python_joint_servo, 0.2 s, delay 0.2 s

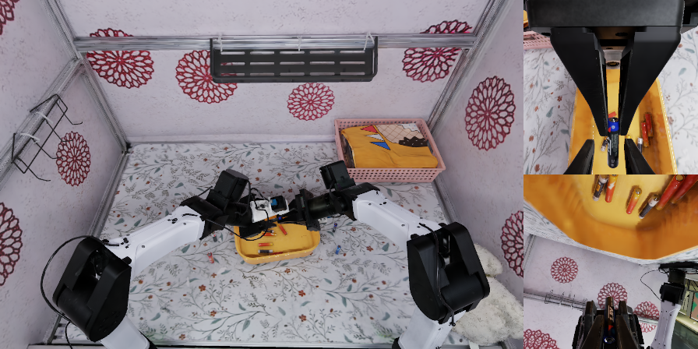R joints 21 103 70 -26 -54 113, 329 -28 159, 0 86 -51, -96 -14 -24, 9. L joints -33 96 66 -18 24 44, 329 4 153, 29 -68 -68, -95 -14 -26, 28. Camera -105 1 882, 63 3 -78, 2 -100 -3
right.servo_j([0.373, 1.792, 1.230, -0.450, -0.936, 1.967])
right.gripper.move(0.009)
left.servo_j([-0.583, 1.682, 1.159, -0.321, 0.423, 0.772])
left.gripper.move(0.028)

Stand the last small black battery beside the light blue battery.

right.servo_j([0.342, 1.765, 1.247, -0.547, -0.929, 1.904])
right.gripper.move(0.000)
left.servo_j([-0.547, 1.611, 1.153, -0.406, 0.448, 0.801])
